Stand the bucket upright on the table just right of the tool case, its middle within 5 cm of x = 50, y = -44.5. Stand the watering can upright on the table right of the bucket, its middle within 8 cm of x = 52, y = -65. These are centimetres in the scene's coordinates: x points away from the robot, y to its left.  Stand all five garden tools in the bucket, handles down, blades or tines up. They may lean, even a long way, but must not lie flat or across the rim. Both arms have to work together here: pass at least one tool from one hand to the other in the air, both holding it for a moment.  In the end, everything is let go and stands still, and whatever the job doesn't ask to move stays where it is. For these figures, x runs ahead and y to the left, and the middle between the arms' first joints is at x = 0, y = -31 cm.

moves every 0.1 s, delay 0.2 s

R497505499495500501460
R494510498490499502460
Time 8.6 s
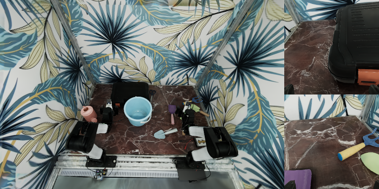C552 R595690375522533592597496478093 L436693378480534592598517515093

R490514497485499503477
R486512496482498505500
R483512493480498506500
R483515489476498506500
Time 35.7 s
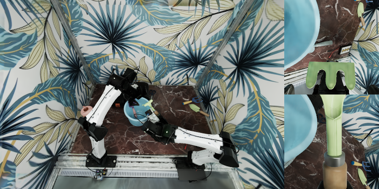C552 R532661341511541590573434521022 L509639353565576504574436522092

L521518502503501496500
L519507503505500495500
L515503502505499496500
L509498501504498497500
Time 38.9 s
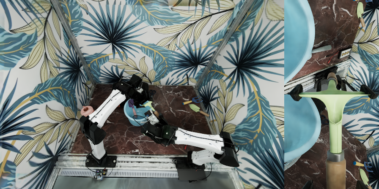C552 R529658335507543590574437525052 L516647354567574506572433519071

R517498479493499491500 L494494503502500501490
R522506488488495488500 L487490506506500503490
R523512495483491487500 L478484510510501506490
R522513498480487488500 L470480513514501509490
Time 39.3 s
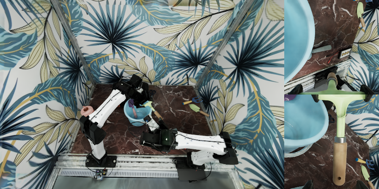C552 R530656326504551586570437534052 L516646354567574507572433517071

R523519501479484488500 L462479518518501512490
R519527500478481487500 L458482519519502515490
R515531500478479487500 L459490519519503518490
R512532500478478488500 L462496519518504521490
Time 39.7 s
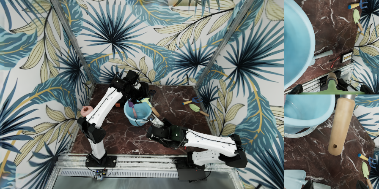C552 R537659327501564576562439550052 L509638358564575517576435506071

R512533500478477490500 L471509518516506523490
R513534500478476491500 L478517519514507525490
R514534499479474492500 L485526519512508526490
R513535498479473493500 L490529520512508527490
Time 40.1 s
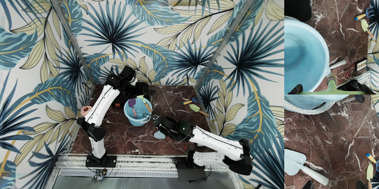C552 R544667329497579561546447571052 L502638364552581527585448492071

R513536497479472494500 L495531518512509527490
R513536497479472496500 L498531518512509526490
R515538496479472497500 L498531520512509525490
R515540495479471497500 L498533522511508525490
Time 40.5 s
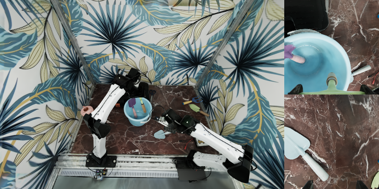C552 R552676331494590543529461587052 L502648369536589530593470479071

R516543493479470498500 L498532521510507524490
R516541492479471499500 L498528518509506521490
R510531491484477501500 L495518513507503516490
R507526490486479503500 L493508510506501511490
